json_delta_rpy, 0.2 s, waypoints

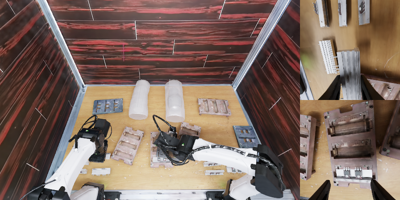R 189 -13 110, 33 20 -92, -11 -96 -25, 62. L 175 307 101, 7 16 -98, 100 -4 6, 28. Camera -111 57 890, 63 0 -78, 0 -100 -1

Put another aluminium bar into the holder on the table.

{"right": {"position": {"x": 12.3, "y": -2.1, "z": 34.5}, "rotation": {"roll": 15.6, "pitch": 7.9, "yaw": 1.0}}, "left": {"position": {"x": 25.9, "y": -48.0, "z": 41.4}, "rotation": {"roll": -2.3, "pitch": -18.7, "yaw": -13.6}, "grip": 0.00}}
